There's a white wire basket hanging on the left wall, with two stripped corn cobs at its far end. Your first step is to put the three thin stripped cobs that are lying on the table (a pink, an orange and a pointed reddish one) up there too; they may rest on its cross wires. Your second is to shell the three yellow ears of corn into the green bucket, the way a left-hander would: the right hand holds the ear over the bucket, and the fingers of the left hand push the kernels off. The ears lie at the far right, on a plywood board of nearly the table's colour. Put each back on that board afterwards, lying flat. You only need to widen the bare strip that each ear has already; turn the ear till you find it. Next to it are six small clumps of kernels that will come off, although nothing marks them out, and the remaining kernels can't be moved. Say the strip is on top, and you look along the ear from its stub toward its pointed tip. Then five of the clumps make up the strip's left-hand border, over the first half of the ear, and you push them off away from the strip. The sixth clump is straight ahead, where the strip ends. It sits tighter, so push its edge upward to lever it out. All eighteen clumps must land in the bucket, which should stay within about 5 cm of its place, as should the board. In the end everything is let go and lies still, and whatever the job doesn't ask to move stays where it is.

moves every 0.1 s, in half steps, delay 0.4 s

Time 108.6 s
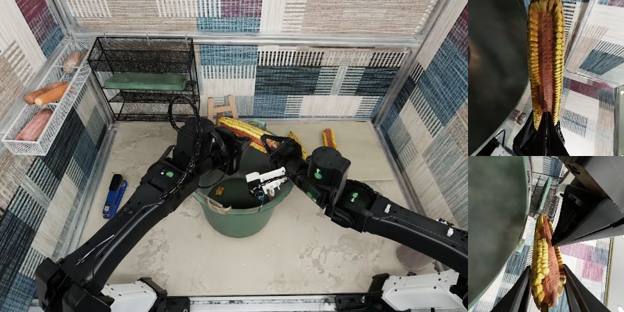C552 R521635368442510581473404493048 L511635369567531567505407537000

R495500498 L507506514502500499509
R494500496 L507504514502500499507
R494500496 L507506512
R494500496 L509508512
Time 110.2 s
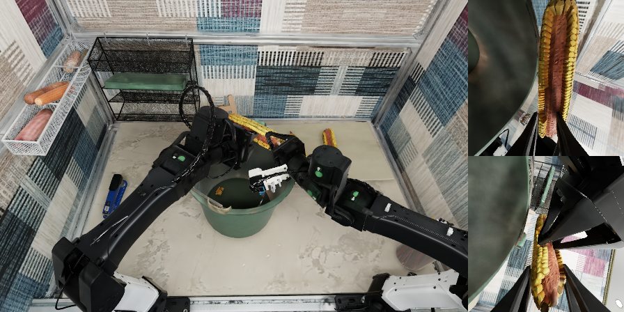C552 R524635370448511585472404495048 L515638373565544562514413547026

R479502484499486498490 L477494479492504507500
R479502484499486498490 L471488473505500496500
R482502485499488498490 L468480465520496484496
R488498492502494499490 L472468464530494476500
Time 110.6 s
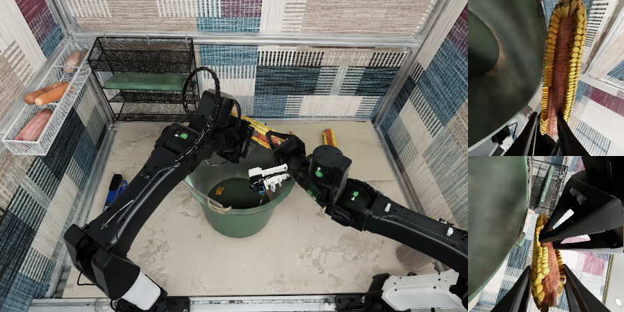C552 R524635371448510585473404495048 L514638373561559553526422557029

R501492502 L483460477528494477500
R514490514503510503490 L498456484531494474484
R523492521503514501490 L508454486536492470484
R523494521503514501490 L505462485529494474491
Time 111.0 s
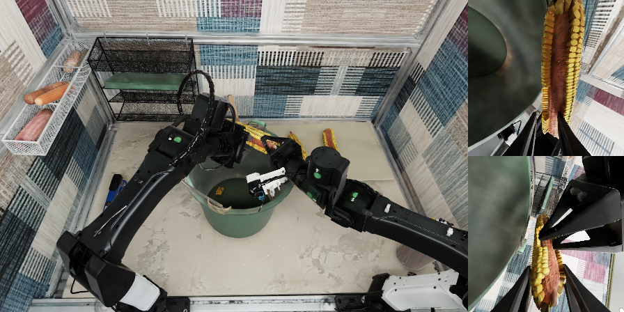C552 R520637367441512580472404494048 L510639369560559554526422557028

R520494518503514501490 L508464488522496479489
R516496515503512501490 L512458498521496482490
R512500510500508500490 L510464498518496485500
R506504504 L506472498513496489500
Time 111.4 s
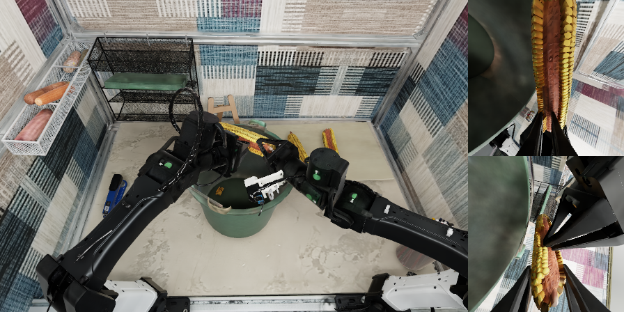C552 R518636366438512577473404493048 L510638366564545562515413547011

R503504501 L503474501509496490500
L503478501508498493500
R499504498 L500480500507498495500
R499504498 L499486498
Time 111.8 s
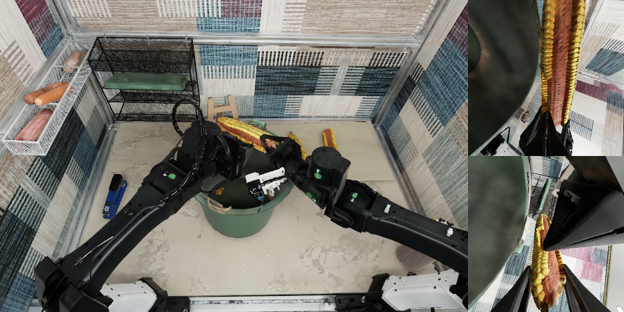C552 R520635368441510580473404492048 L512638366566537566510409541000

R499504498 L497492497
R499504498 L496492495
R499504498 L496494495
L496494495
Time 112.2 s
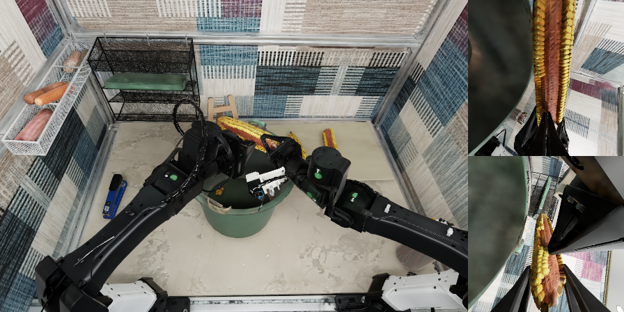C552 R520635368442510581473404492048 L513635367566532568506408538000

L496494495
R500504500 L496494495
R500504500 L496494495
L496494495
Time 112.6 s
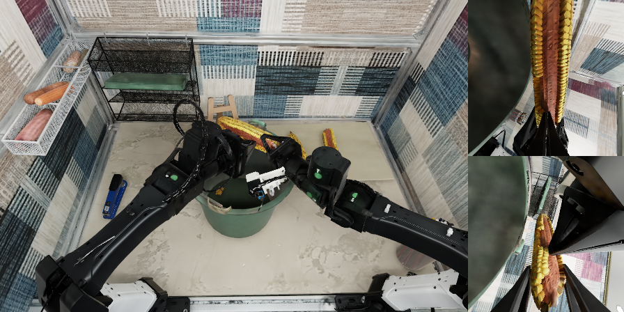C552 R520635368442510581473404492048 L514635367566532568506407537000

L496494495
L497496497
hold
hold
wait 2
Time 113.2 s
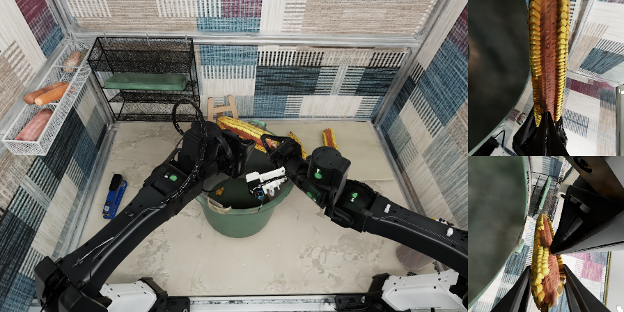C552 R520635368442510581473404492048 L513634367566531568506407537000

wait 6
L508502504
L514502508501500497500
L516504515
L520508520
L520508525504500499514
L519504523503500497506
L515498518505500496505
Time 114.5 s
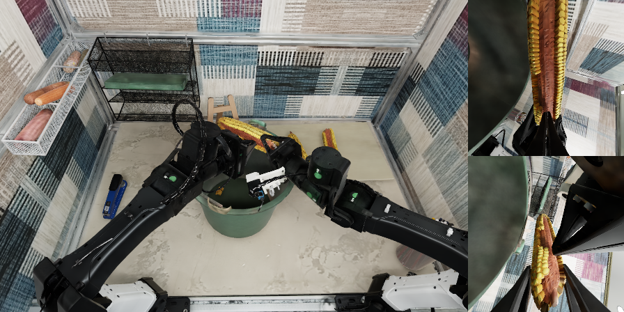C552 R520635368442510581473404493048 L513635367566531568506407537000

R497498497 L514500514
R494496496 L510498511504500499509
R494496496 L510498511504500499507
R494496496 L508500510
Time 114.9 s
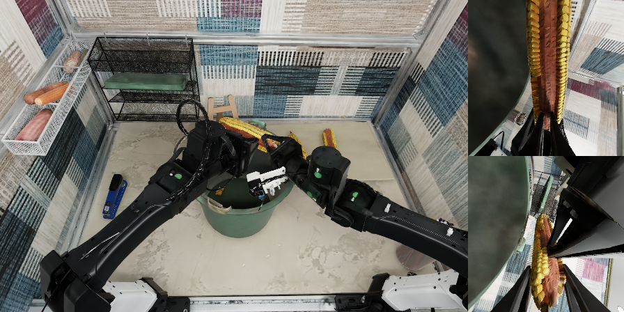C552 R521636369443511581472404494048 L515636369566531568505407537007

R494496496 L510502509
R493496494 L508502510
R493496494 L507502508
R491496493 L504502505499500503512
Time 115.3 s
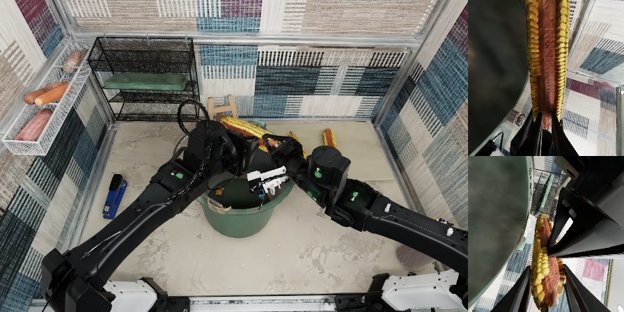C552 R522636369444511582472404494048 L516636369566531568505407537013

R488496492501494502490 L501502502495500504512
R488496492501494502490 L500502500485502512512
R484494487501490502490 L497498499478504517507
R484498487501490502490 L494492496474506522500
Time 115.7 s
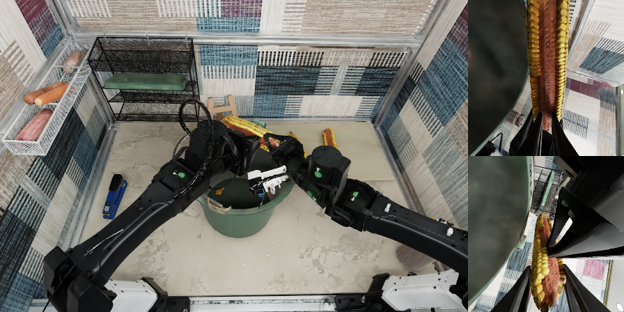C552 R523636370445511583472404495048 L517636370567530568505407536013

R482500485500488500490 L495496491472510523500
R482504485499488498490 L495500491470510524500
R481506484499488496490 L494504489469512524500
R481508484499488496490 L491504486473510520506
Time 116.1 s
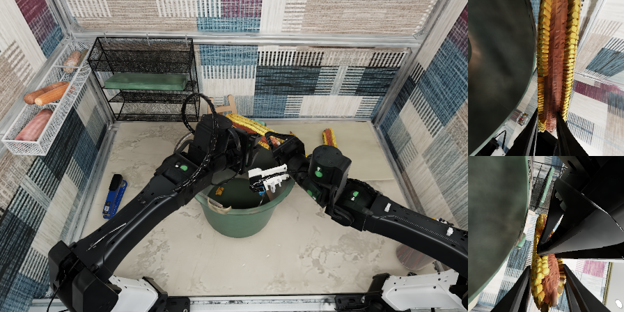C552 R524635370447511584472404495048 L517637370566537566510410541026

R479508482499488496490 L488502485478510517506
R479508482498486494490 L481498477491504505500
R479508482498486494490 L474492471503502497500
R482508485500488496490 L472484465517500483495
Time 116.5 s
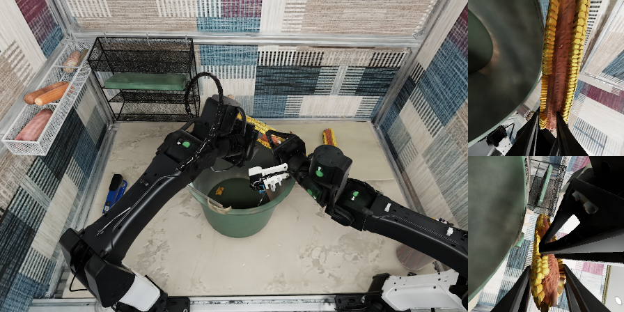C552 R524634371448509585474404494048 L517636370562554557522418554026

R490502491501492497490 L473472463528498472495
R501496502 L486466473527500475500
R516496513503508501490 L501462480529502470484
R525496523503516501490 L513458482532504465484
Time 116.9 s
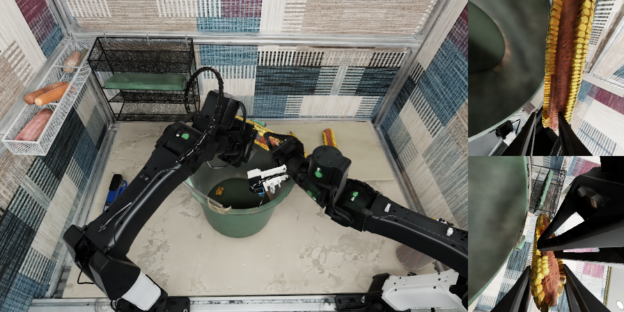C552 R522635369444511582473404494048 L515637368559561552527424559030

R525498523502516499490 L510466481525504469491
R522496520501516502490 L515468482519512472489
R519498516501514502490 L520464490517520472490
R512500510500510500490 L519466489514524474500
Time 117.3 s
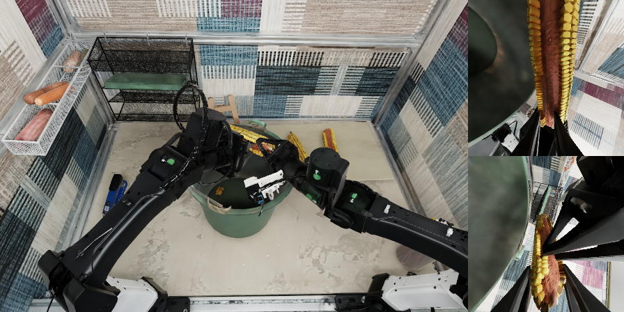C552 R518636365437511577473404492048 L512636364564547560518414549015

R507504506 L515466490511522479500
R503504501 L512470491508518482500
R502504499 L511478496506516487500
R500504500 L506488498503512490500
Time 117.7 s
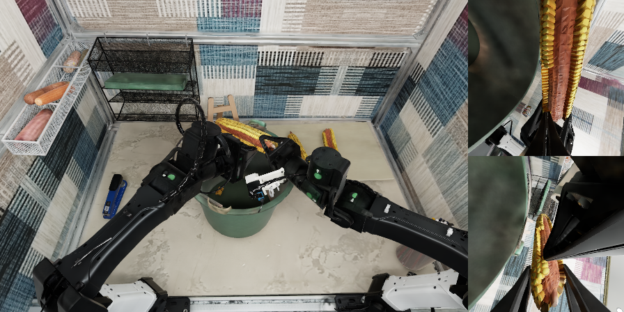C552 R520635367440510580473404492048 L514637363570537561511410542000

R500504500 L501494497500508494500
R500504500 L497492492500506496500
R500504500 L495492491
R500504500 L495494493
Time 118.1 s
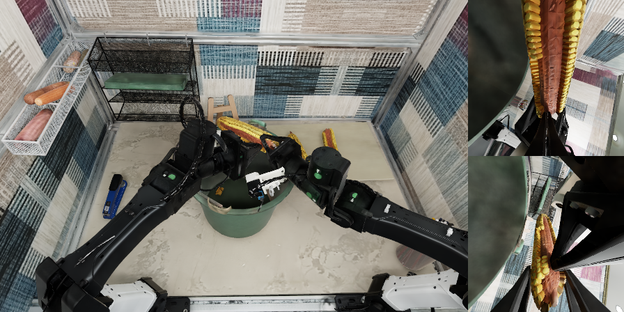C552 R520635368442510581473404492048 L517634364578528556507407537000

R500504500 L493494494
R500504500 L493494494
L495494493
L495492493
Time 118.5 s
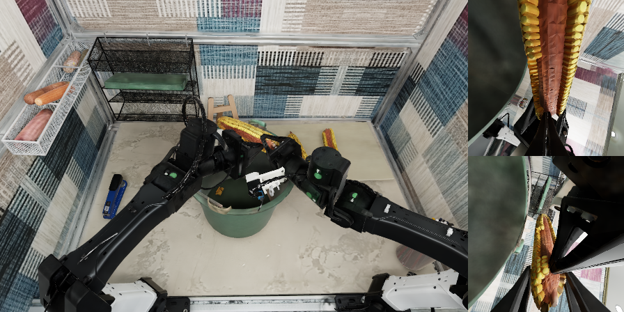C552 R520635368442510581473404492048 L518634364580527554506407537000

R500504500 L496492495
L497492497
L497496499
hold
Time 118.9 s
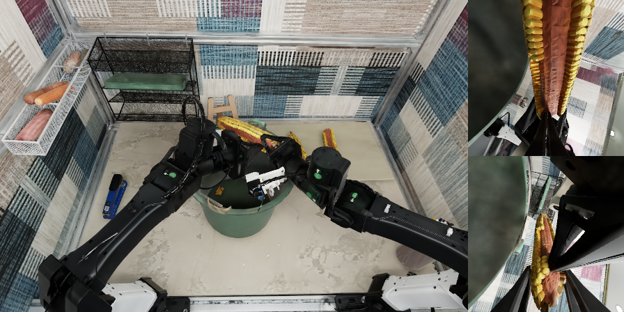C552 R520635368442510581473404492048 L518634364580527553506408538000

hold
hold
hold
hold
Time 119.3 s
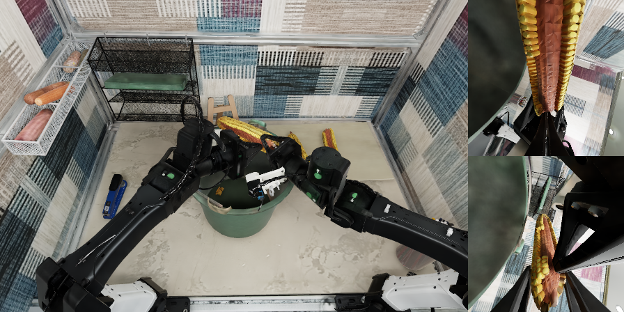C552 R520635368442510581473404493048 L517633363581526553506407537000

hold
L504500505
L508500510502500499500
L512504515
L517506522
L519508523501500497514
L521508522503500497506
L517504517503500497505
R497498497 L516504515
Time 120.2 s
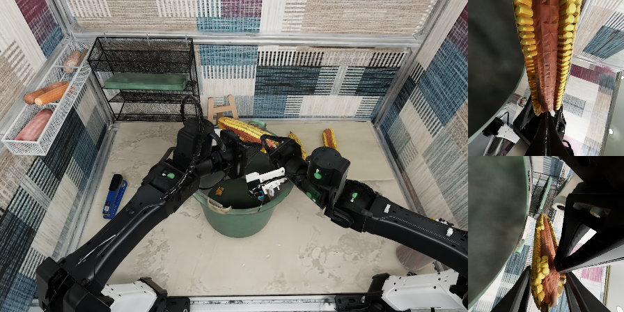C552 R520635368442510581473404493048 L517633364581526553505407537000

R497498497 L513502512504500499509
R494498496 L512504510502500499507
R494498496 L512506510
R494500496 L510506509
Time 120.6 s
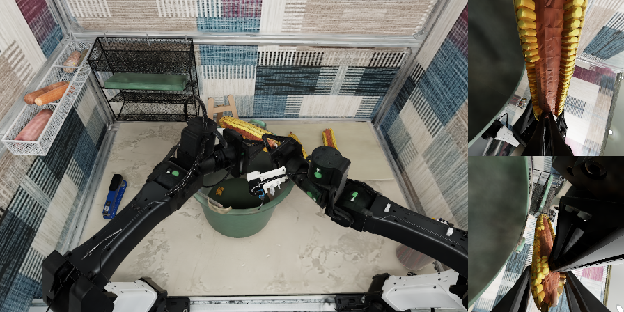C552 R521635369444511582472404493048 L519634365581525553505407537005

R494500496 L510506509
R492500495 L507506508
R491500493500494500490 L504506505497500503512
R488500492500492500490 L500506504492500507512
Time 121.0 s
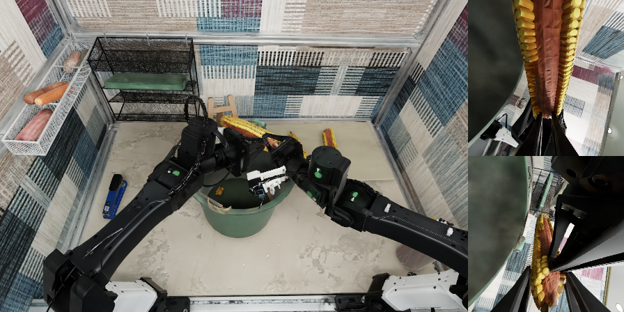C552 R522635369444511582472404494048 L519634366581524553504407536013

R488498490500492500490 L498504501484502514510
R482498485501488502490 L499500498478506521500
R482498485500488500490 L498498494473508525500
R481500484500488500490 L497498491473510525500
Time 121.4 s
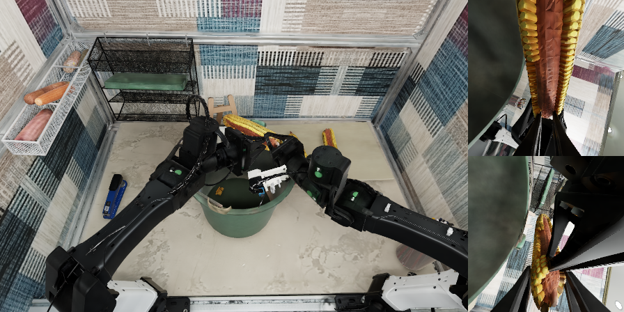C552 R523635370447511584472404494048 L520635367581524553504407536019

R481504484499488496490 L493500488471510526500
R481504484500488496490 L493502488471510526500
R481506484500488496490 L492502484476510522506
R479506482500486496490 L490500480480510516506
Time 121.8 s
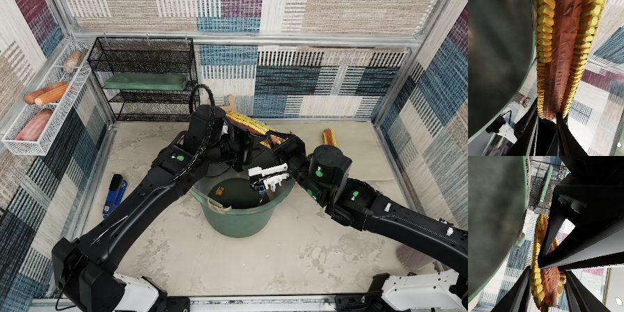C552 R524635371448510585474404495048 L521635368579536549512412545025

R479506482500486496490 L486496473493508505505
R481506484500488496490 L483490470501506497500
R484506487500490496490 L483490470506504493500
R490504491499492498490 L486484473513502489494
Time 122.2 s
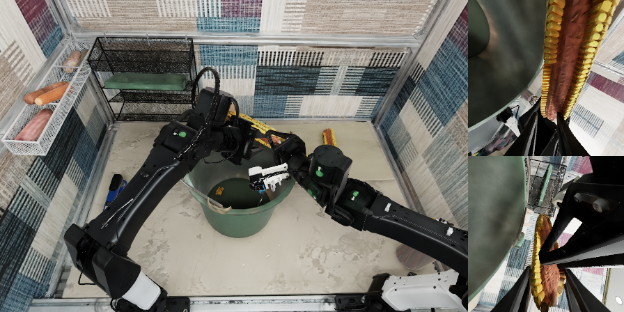C552 R524634371448509585474404495048 L520635367574554539526423558029

L490476478520502484494
R507500506 L493474481521502482500
R512498510500508500490 L492470484523500481500
R516498513500510500490 L494470485519500482500
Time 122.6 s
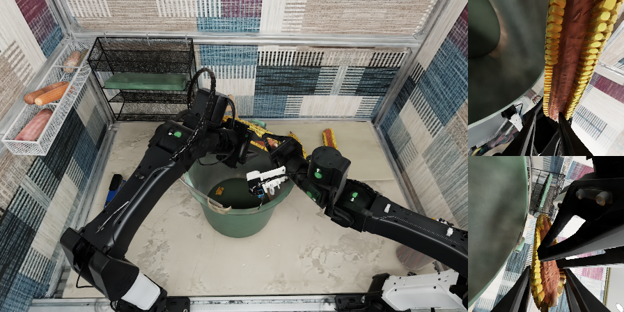C552 R521635369444510582473404493048 L517636365573557538528425560032

R518498515500512500490 L496466484525498476484
R518498515500512500490 L494466485534496470484
R518498515500512500490 L494468483527498475492
R516496513500512500490 L494462489521498482500
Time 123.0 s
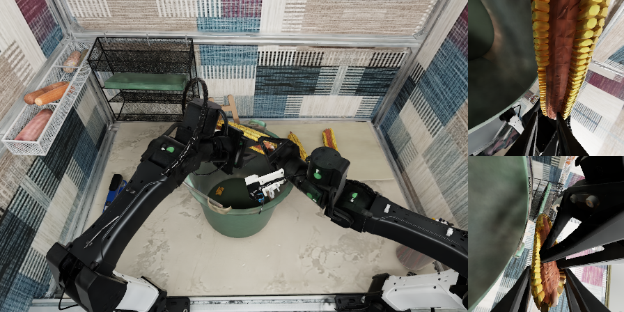C552 R519636366438511578473404492048 L515636363576549543522419554027

R516496513500510500490 L499456496515498488500
R512498510501508502490 L497472492508500493500
R509496507 L494484489
R504498505 L493488488
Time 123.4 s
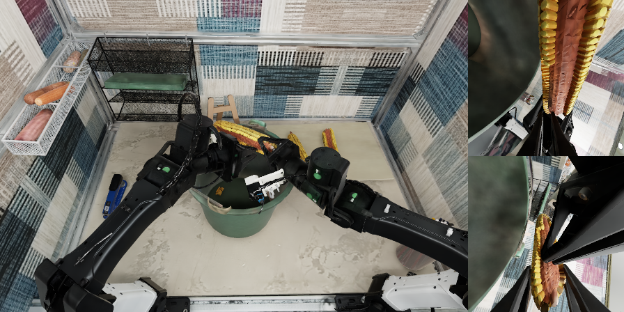C552 R519636367439511578473404492048 L514636362579537549513412546011

R503498503 L493490488
L494494489
L498502494
L499508498
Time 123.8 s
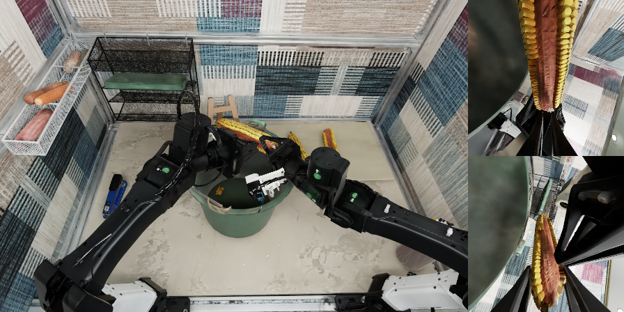C552 R520636367441511580472404493048 L515633362580532551509410542011

L500510500
L500508500
L502508499
L500508500
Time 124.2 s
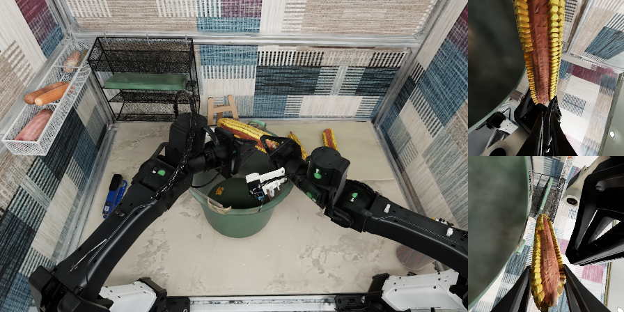C552 R520636368442511581472404493048 L514631361580530552508409540011

L500506500
L500506500
hold
hold
hold
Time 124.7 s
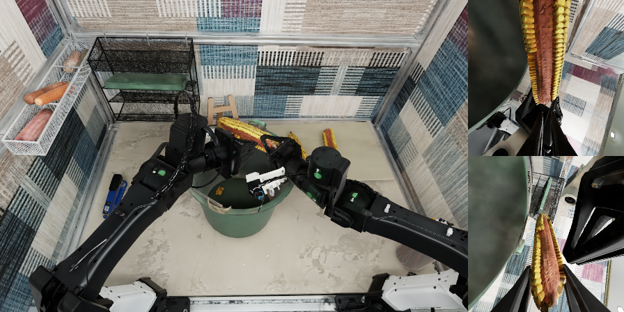C552 R520635368442510581473404493048 L514631361580530551508409541011

hold
hold
hold
R518496504495504504490 L495498498
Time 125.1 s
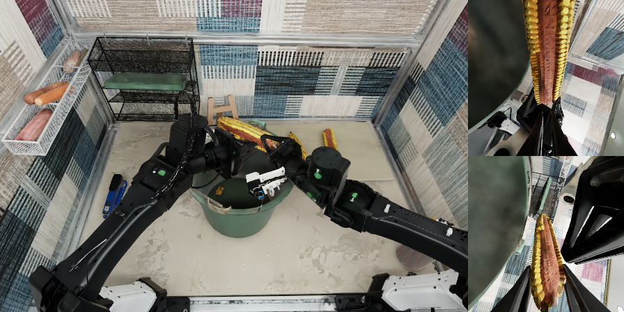C552 R520635368442510581473404493048 L514631361580531551509409541011

R537494508493508509490 L489496493
R580490519483518523490 L474492486511502507500
R616488525475526537490 L461488480521506511500
R639502536469536548490 L446486486543510525500
R644518543464540554490 L440488494562516535500
R631552549463538554490 L439496503572520544519
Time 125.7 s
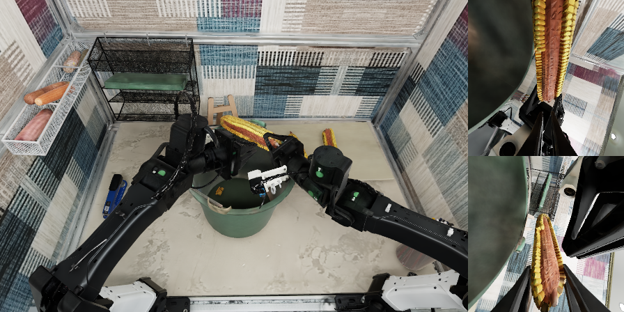C552 R524635370444510582476403496048 L514632361580532551509410542011

R622578553463536554490 L441504509578522550519
R611596553465534556490 L441502509581524553528
R605592553470534558490 L443498506585526556519
R599580555478532561490 L443492506587526555521
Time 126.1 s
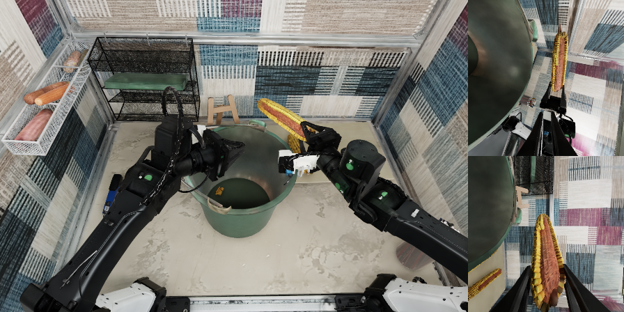C552 R548633377462508592501400509048 L505631360578531554520405525015

R596576558484530561490 L445490506587526557512
R596584558486528561490 L446490505585526558506
R596588556489528562490 L449488506585526558500
R593586555493526560490 L455486504582524555500
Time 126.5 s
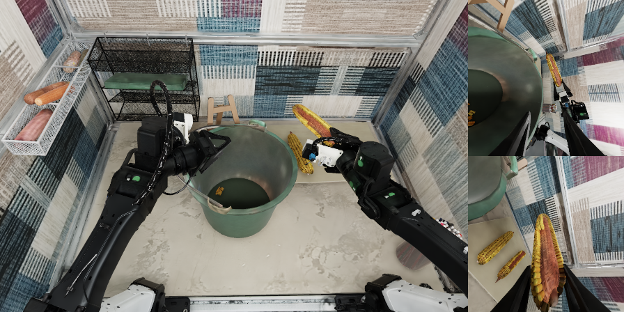C552 R567647385480518596525406523048 L496634364575531558541409495047

R593582555497526561490 L460484502576522551500
R592580553503524561490 L470480500567520543500
R592580553506524562490 L474478499558518536500
R592582551510524560490 L484478497546516528500
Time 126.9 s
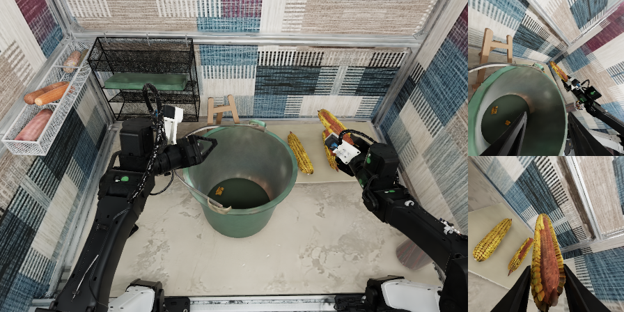C552 R587663394496524597555420523048 L485636366572530562562431462059

R589580550511522560490 L488478496535512519500
R579574545515520556490 L496478495526510512500
R571566542518518553490 L499480496520506508500
R553548538519514546490 L500482496517504505500
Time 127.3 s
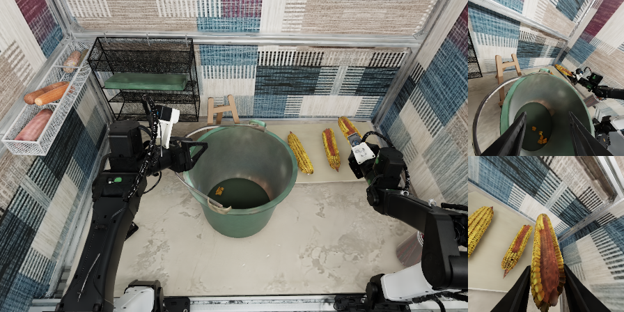C552 R608682403508530595581443511048 L479638368571528565570461440059

R540534539523510540490 L499482496514504503500
R521518535522506530490 L499482496511502502500
R509514531520502520490 L499480496511502502500
R500512523515498512490 L499482496509502501500
